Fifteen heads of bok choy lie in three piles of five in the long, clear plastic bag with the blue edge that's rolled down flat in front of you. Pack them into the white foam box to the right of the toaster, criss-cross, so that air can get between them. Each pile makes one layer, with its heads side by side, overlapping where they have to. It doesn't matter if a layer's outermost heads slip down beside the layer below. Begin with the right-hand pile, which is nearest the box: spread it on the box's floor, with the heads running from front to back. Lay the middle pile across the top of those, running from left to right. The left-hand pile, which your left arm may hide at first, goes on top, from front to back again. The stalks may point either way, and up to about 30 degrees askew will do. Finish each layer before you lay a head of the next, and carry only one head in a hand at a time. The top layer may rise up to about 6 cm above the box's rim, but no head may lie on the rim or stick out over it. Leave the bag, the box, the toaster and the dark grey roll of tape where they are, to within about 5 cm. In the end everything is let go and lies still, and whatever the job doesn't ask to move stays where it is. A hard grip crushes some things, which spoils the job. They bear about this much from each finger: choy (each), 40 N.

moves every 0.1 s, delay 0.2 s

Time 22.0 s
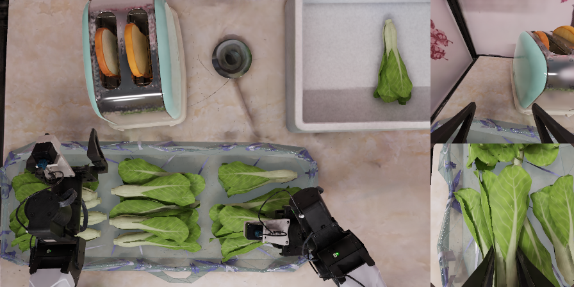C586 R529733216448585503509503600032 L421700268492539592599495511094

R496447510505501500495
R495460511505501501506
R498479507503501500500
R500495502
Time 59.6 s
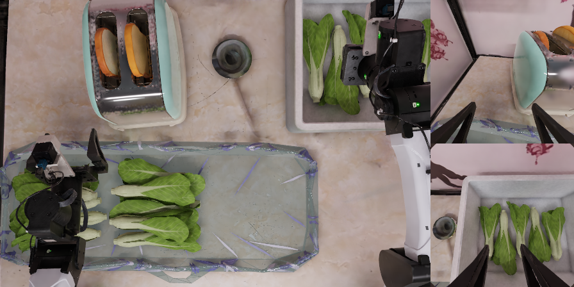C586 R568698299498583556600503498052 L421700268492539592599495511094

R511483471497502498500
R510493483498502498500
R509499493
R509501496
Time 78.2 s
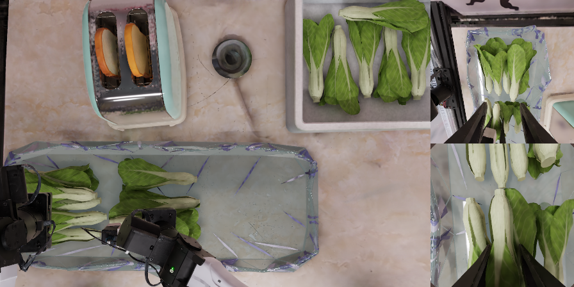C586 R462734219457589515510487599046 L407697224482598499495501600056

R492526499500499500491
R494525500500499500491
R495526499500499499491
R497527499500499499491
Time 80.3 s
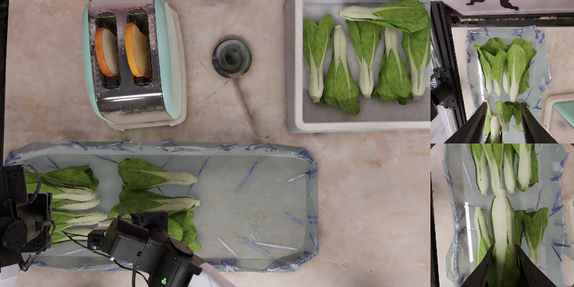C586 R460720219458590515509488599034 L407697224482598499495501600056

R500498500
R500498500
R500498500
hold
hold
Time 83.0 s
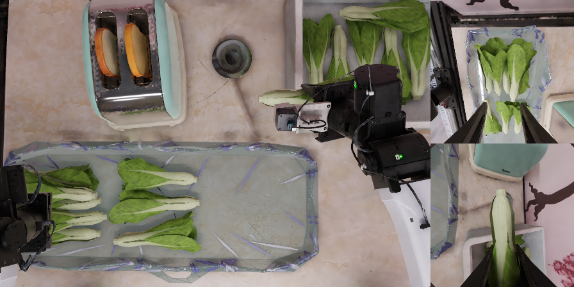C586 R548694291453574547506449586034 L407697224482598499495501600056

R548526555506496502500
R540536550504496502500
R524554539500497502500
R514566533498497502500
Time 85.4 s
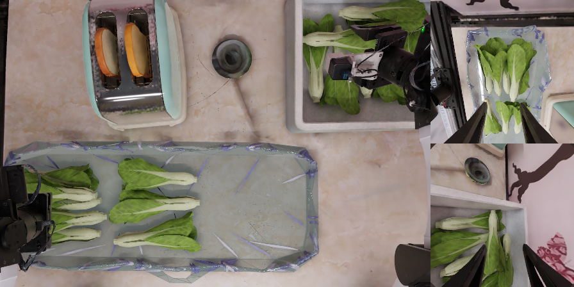C586 R563699307452570553506442581060 L407697224482598499495501600056

R452506437485507501500
R453504437486508500500
R454504440486509500495
R454506442486510500495
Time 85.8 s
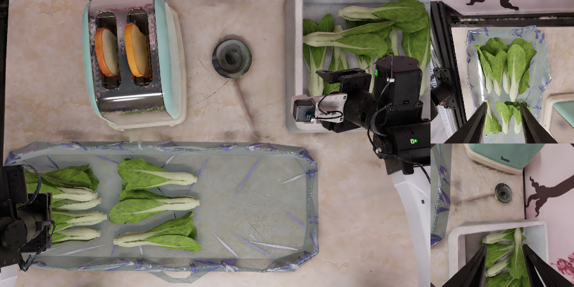C586 R546699284452577543506454589060 L407697224482598499495501600056

R450512447485510500500
R447517451484510500500
R442523460484510499500
R439528465484510499500
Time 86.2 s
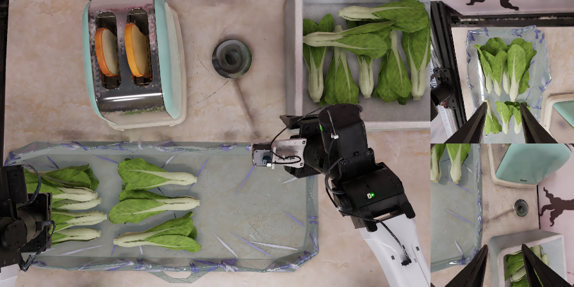C586 R527698264453580536508463592056 L407697224482598499495501600056

R436533470483510498500
R433539474482509497500
R433541480483508496500
R436540480484508496500
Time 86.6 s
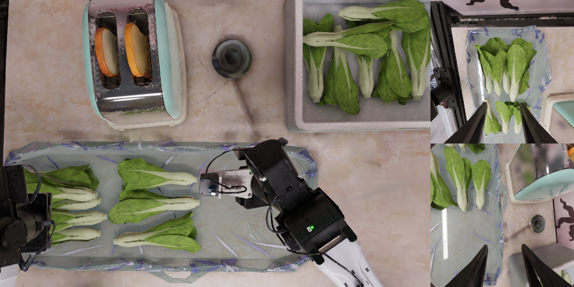C586 R504702250453584528509473596056 L407697224482598499495501600056

R446534484487506496500
R453530487489504496500
R474526494492504496500
R491523499493504495500
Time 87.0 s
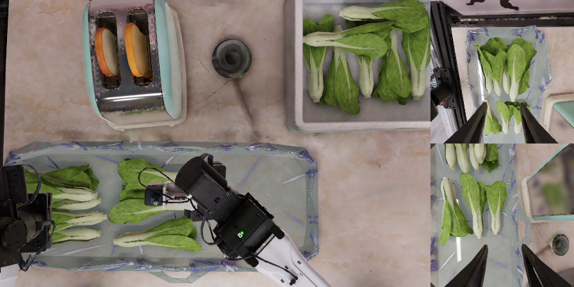C586 R483708242453586520509482598056 L407697224482598499495501600056

R503522501494504494500
R504520503495503495500
R504522503496503495500
R504522503496503495500
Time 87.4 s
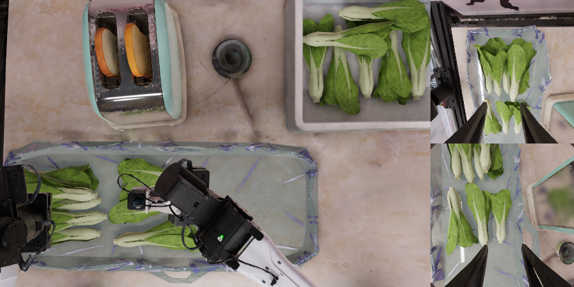C586 R479708240453586519510484598056 L407697224482598499495501600056

R503520502496502495500
R503513502497502497500
R502503502
R501497502
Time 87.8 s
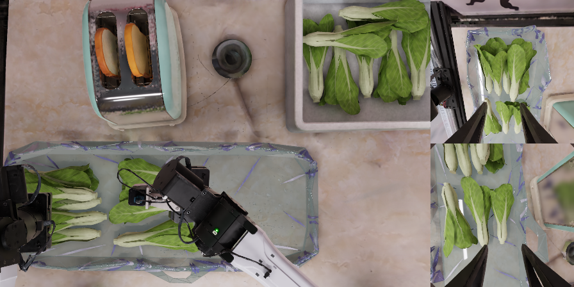C586 R480715240458589516511488599056 L407697224482598499495501600056

R500496502
R500496501
R500497500
R500498500
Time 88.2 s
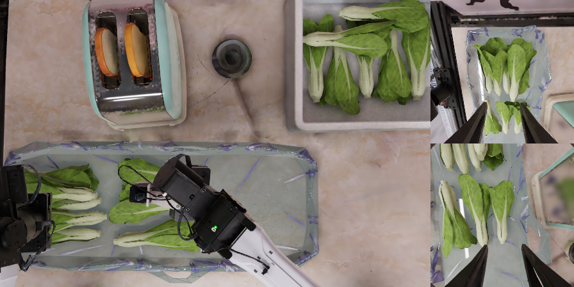C586 R480714241458589516512488599056 L407697224482598499495501600056

R500498500
R500498500
R500498500
R500498499
R500498499
hold
R500498500
hold
R500498499
R493510503502498502500
R485523507504497504500
R480539508503497503504
R476551509502497502500
R476558508500498500500
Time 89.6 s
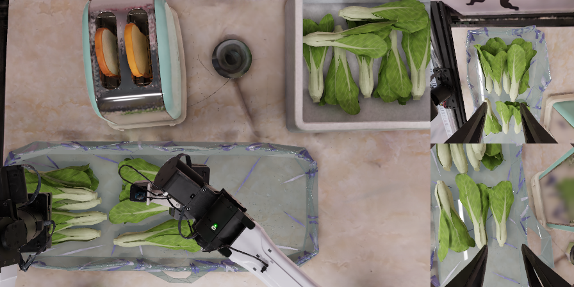C586 R479718242456588518512486598057 L407697224482598499495501600056

R478562504498498498500
R482552500498498497500
R483540500
R487528500
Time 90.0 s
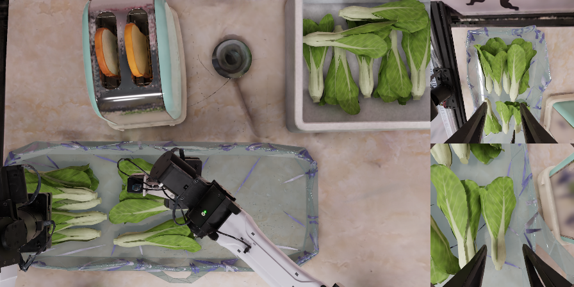C586 R474733244456588517511487598059 L407697224482598499495501600055

R489522502
R491520501500499500495
R494525499499499499495
R496526497498499498491
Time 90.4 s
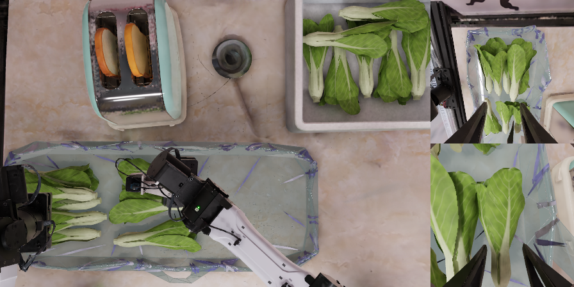C586 R472736245455588517511486598058 L407697224482598499495501600055

R497524496498499498491
R499522495498499497491
R500523494498499497491
R503516492497499495491
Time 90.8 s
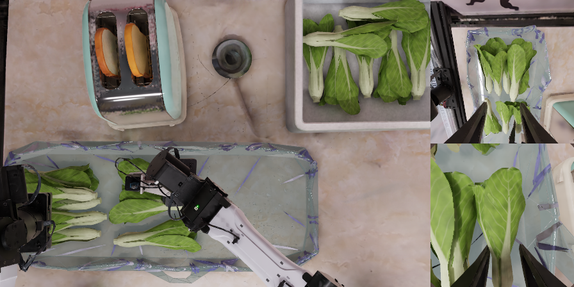C586 R472738245455588517511486598046 L407697224482598499495501600055

R505509491496499494491
R506490491496500494491
R506473492496500494491
R499456497499500498491
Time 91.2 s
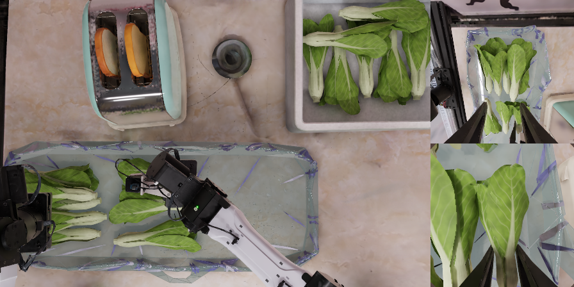C586 R473738244457589515510488599034 L407697224482598499495501600055

R492445502502499502491
R493458501502499502491
R497474498501499501491
R501490494499499499495
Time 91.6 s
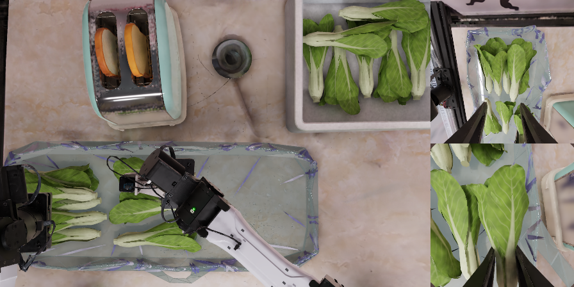C586 R471725246457589517510487599031 L407697224482598499495501600055

R501495494499499499495
R499494496500499500495
R498493497500499501506
R497493498
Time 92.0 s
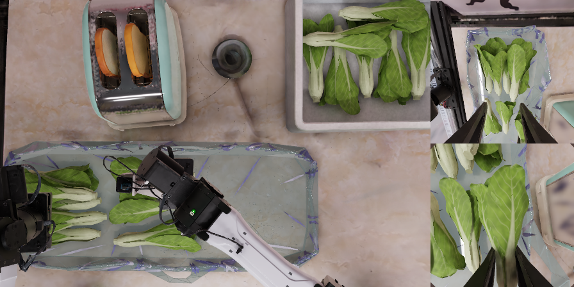C586 R472724245458590515510488599030 L407697224482598499495501600055

R496492498
R496492499
R496493499
R497495499
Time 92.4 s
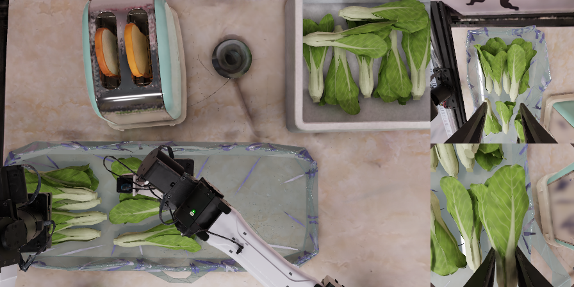C586 R472724244458590515510488599030 L407697224482598499495501600055

R498497500
hold
hold
hold
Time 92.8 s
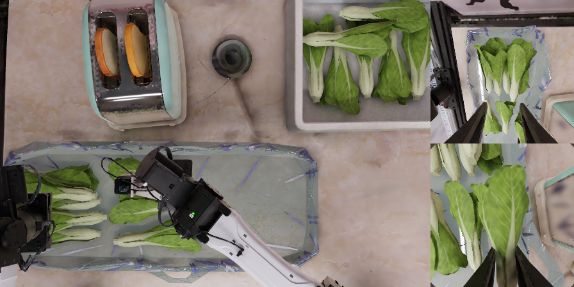C586 R471722244457589516510487599030 L407697224482598499495501600055

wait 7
R515493500502499500500
R529484501504498499500
R550472500505497499500
R562461505506497500500
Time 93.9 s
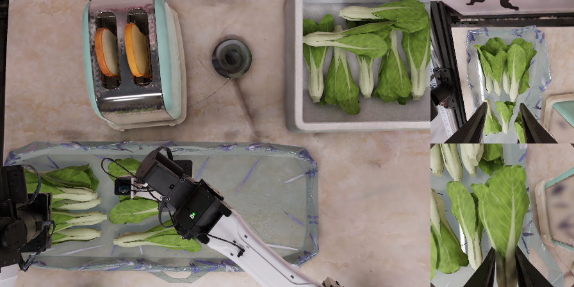C586 R474721242458590514508488599030 L407697224482598499495501600055

R572458507507497500500
R575460506507496499500
R574471508507495498500
R573479513507494497500
